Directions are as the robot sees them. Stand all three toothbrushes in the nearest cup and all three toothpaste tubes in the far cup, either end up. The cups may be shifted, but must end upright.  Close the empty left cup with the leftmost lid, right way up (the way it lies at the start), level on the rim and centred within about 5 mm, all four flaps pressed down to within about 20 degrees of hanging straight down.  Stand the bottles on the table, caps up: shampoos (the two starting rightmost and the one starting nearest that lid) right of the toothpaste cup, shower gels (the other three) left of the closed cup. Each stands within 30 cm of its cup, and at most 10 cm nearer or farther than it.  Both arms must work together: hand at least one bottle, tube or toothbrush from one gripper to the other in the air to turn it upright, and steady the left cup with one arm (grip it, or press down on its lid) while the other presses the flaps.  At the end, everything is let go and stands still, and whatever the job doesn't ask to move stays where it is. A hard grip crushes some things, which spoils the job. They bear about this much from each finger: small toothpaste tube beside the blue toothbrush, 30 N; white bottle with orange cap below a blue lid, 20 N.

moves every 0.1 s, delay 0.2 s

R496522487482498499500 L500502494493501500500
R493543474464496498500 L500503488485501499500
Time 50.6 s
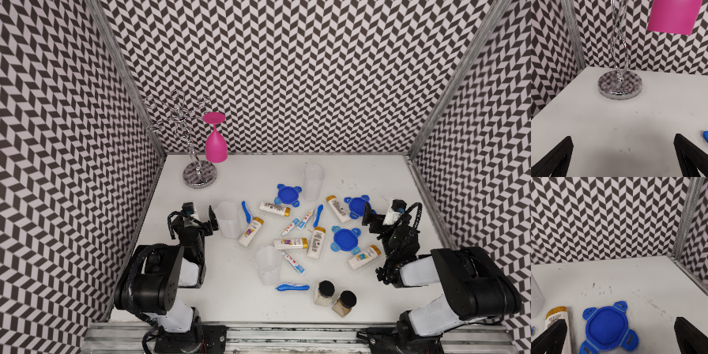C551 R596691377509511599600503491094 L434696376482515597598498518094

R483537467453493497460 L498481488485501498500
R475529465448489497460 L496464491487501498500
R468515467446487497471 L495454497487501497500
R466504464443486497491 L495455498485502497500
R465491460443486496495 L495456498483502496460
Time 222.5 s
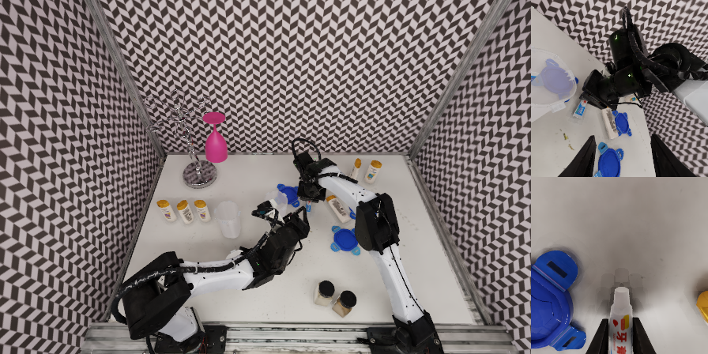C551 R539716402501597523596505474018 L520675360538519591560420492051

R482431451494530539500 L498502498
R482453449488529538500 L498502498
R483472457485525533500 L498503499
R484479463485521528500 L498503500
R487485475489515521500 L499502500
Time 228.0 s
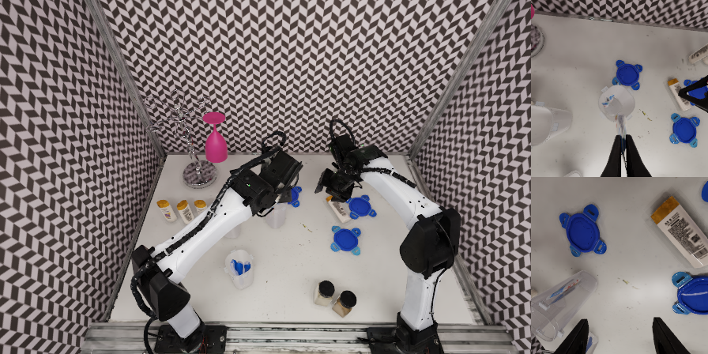C551 R549690384477596516593526473054 L504657373507579561600490500005

R533547519493456480500 L489510492492501509500
R531547517491459483500 L489505492494500506500
R526541514491467486500 L491507494495500505500
R522536512492473489500 L492509495495500505500
R514527508493482493500 L492509496496499505500
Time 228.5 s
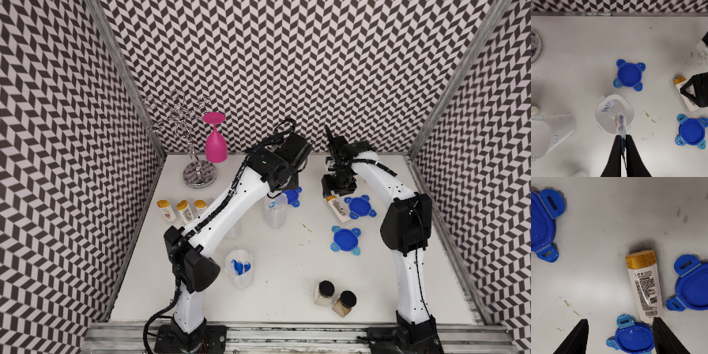C551 R560705396494600506597504522054 L506657376505582557600495498005

R509522505495488496500 L492509497496499505500
R506517500495494497500 L493508498497499505500
R505515497495497498500 L495506499498499504500
R504515497495499498500 L497503500
R503515497495500499500 L498500501
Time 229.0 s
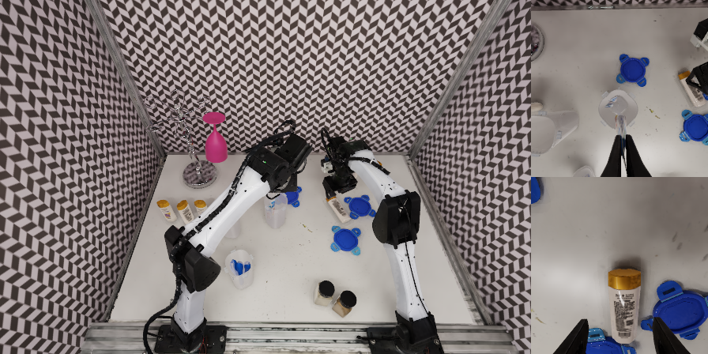C551 R562708399499600504592499538054 L504659375502584553600498498005

R503516496495501499500 L499498502
R503516496495501499500 L499498502
R503514496496501499500 L500498502
R502510497497501500500
R501505498
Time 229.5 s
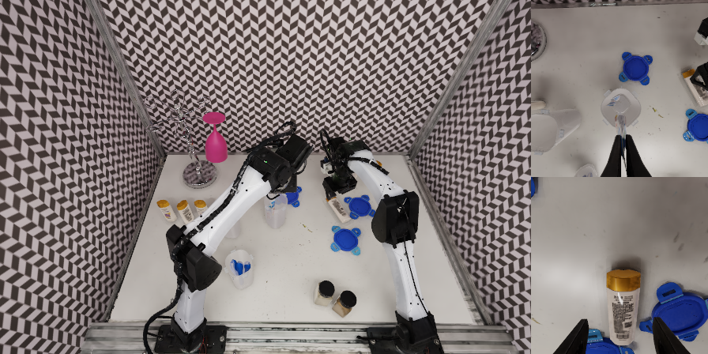C551 R563711399500600502592500539054 L504659375501584554600500498005

R500503498
R500503498
R500502498
hold
R499498501
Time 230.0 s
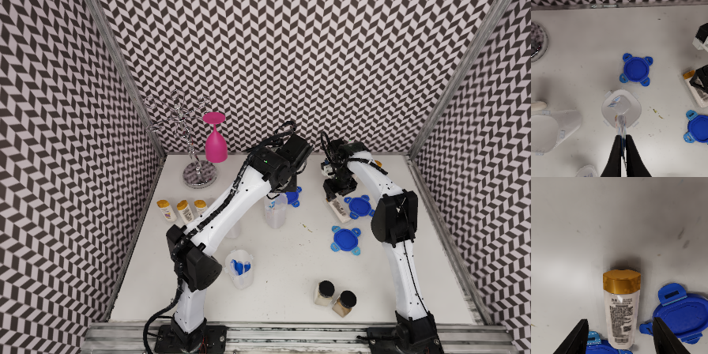C551 R564713398500600499592500538054 L504659375501584554600500499005

R499498502
R499498502
R499498502
R499498501
R499498501
R499498501
R499498501
R499498500
R499498501
R499498500
R499498500
R498502508504500501500 L505503503500501496500
R497506515507501502500 L509507507500502494500
R499518509504501501500 L509524509496502493500
R503526500500501500500 L506542509492503493500
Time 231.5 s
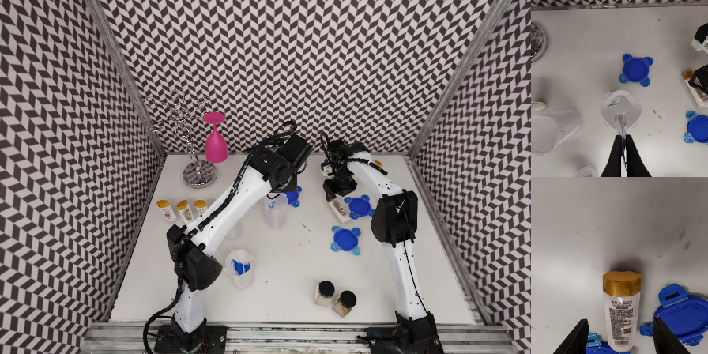C551 R563713400500600502592500538054 L505659376502584555600498499005

R504524497 L503552508488503493500
R503518499 L504551506487504491500
R502511501501501500500 L505544506488504489500
R503509499 L506545506487504489500
R503504498500501500495 L505545504487504492500
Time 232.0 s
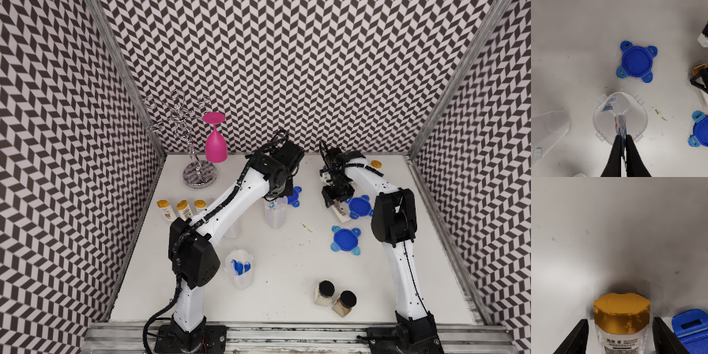C551 R564724398500600500593500538054 L503676380507590544600492500005

R503502498500500500495 L505543503487504495500
R503502497500500499494 L507539501488504496500
R503502497499500499494 L508535501489503497500
R503502497499500499494 L506527500491503498500
R503502497499500499494 L505518500494502498500
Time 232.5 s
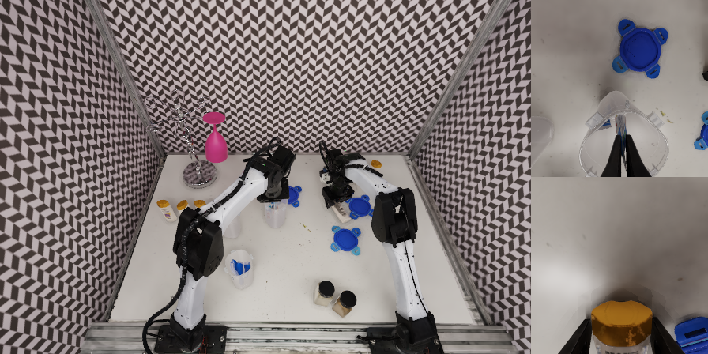C551 R564724399500600501593500538046 L504692383511595530599488500005

R503502496499500499494 L504507500497502497514
R504502495498500499495 L503499499498501497510
R505497489495500498500 L498495492496501499506
R507491483492500497500 L492492484493501501500
R502463510508501500500 L489469487498502501500
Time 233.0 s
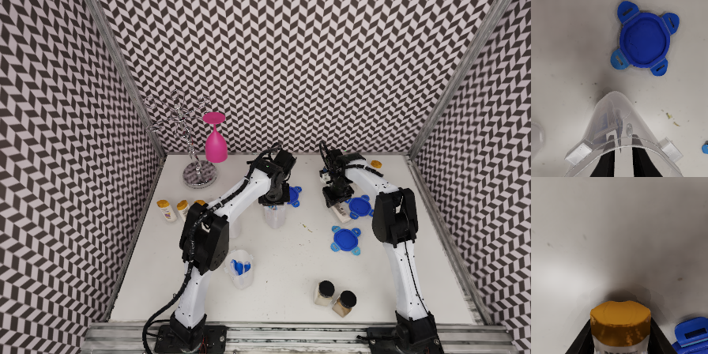C551 R564724399500600501593500538041 L504696383511596526599488500015

R495434542526502503507 L489445493506502501500
R494419560543503505500 L496407506525502497500
R496407567555505505500 L501379513542502494500
R501417556557507504500 L500380506553500494540
R502434551555509504500 L504393499560498494540
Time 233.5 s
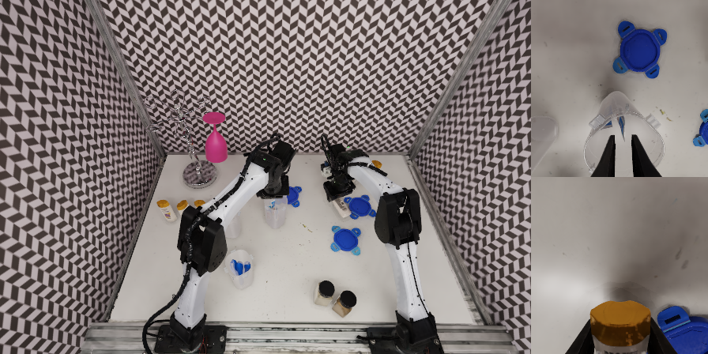C551 R564712405499598521593494535041 L502679385511591539599489498015

R503450549554510505500 L503446488553495497540
R502455549553511505500 L505485489547492498539
R502448549555512507500 L505525492538492499530
R500435549559513509500 L505543494532492498511
R500421546563514512500 L499550492522494500500
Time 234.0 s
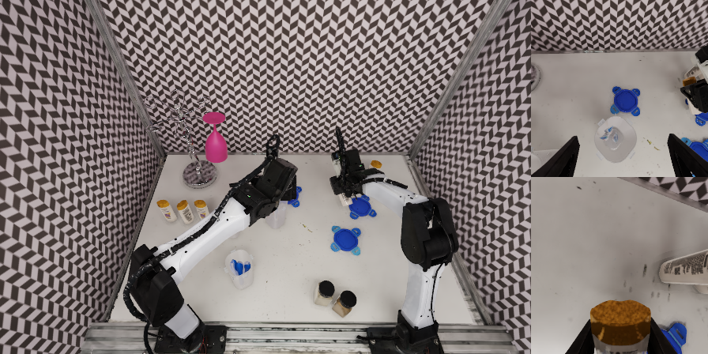C551 R569706413503577564596480519041 L504665377512555583599493490093

R500413541565514515500 L494550490514496502500
R502418534563514516500 L496527495509497500500
R504429528560514517500 L498514498506498499500
R502461522548512515500 L501498500505499498500
R501489516536510512500 L502495499504500498500
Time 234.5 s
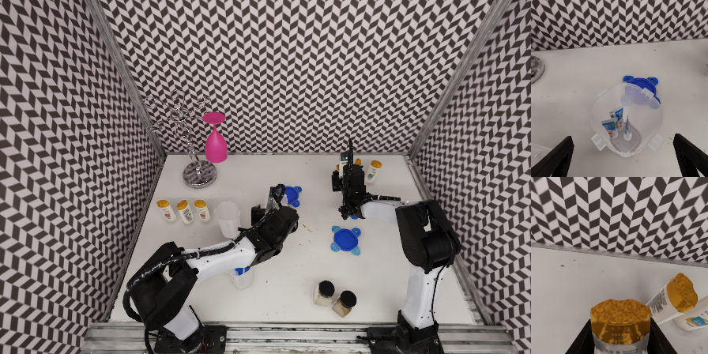C551 R572693423510529595599486493041 L502688372505545589600502494093

R498496511524507509500 L501499498
R496491508518505507500 L500501497
R495476507516503506500 L500501497
R494474507514502505500 L500502497
R494475506512501505500 L500502497
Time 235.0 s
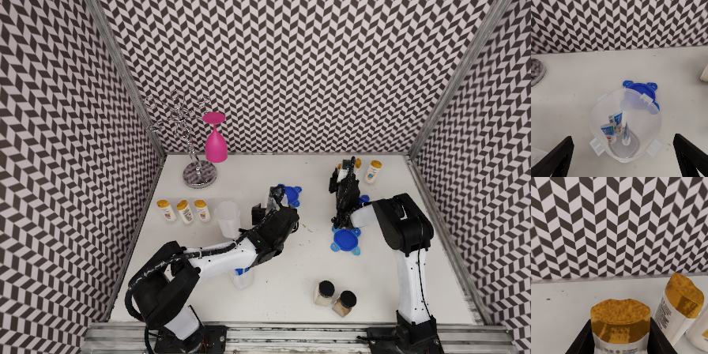C551 R574701426518511598598494483041 L503686373505542591600500495093

R493478505511501504500 L499502497
R493480505510500504500
R493481505509500504500
R494483504508500503500 L500497500
R496487502506500502500 L500497500
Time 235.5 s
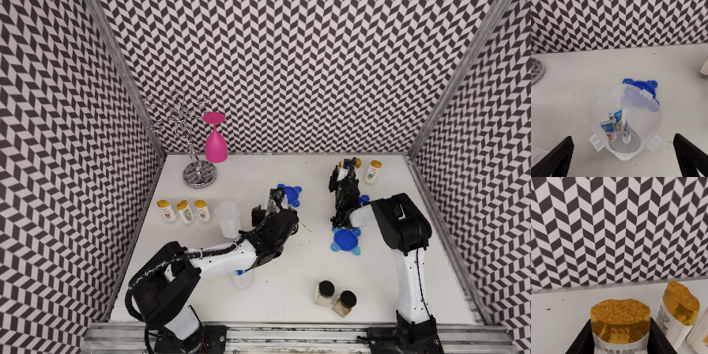C551 R573698427518506598598497482041 L503687372505542590600501494093

R498493501503500501500 L500497500
L500497500
R501502500 L500497500
R500502500 L500497500
R500502500 L500498500
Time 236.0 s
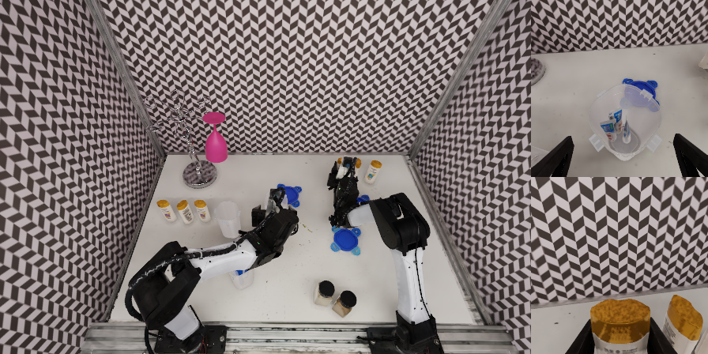C551 R572694427518500598598500482041 L503687372505542591600501494093

hold
hold
hold
hold
hold
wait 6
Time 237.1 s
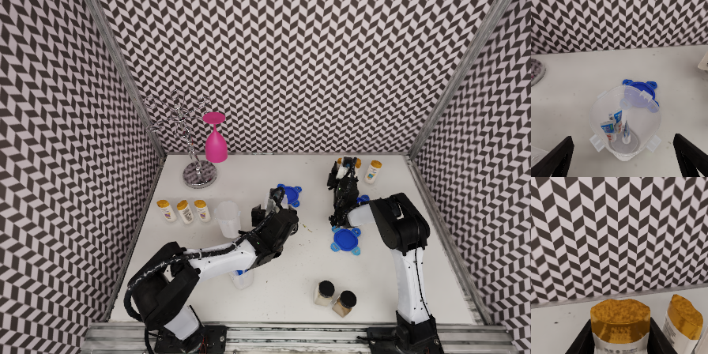C551 R572695427518501598598500482041 L503687372506542591600500494093

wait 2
R500503500502500500500 L503499505501501499500
R500505500503500501500 L507498510502503497500
R500514500 L507503519502503498500
R500518500502500500500 L508510526501503499500
R500514500 L506518528
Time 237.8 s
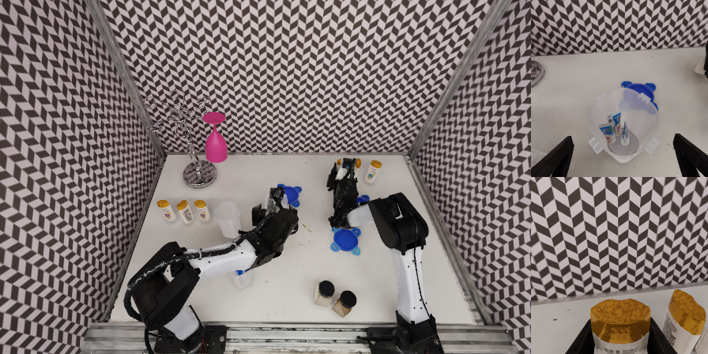C551 R572698427518502598598499482041 L503685373507540592600499493093

R500509501502500501500 L507518526499502501500
R500507500 L507511519499502500495
R501507500 L507507515499502499495
R501507499 L507503511500502498494
R501507499 L506504508499502499494
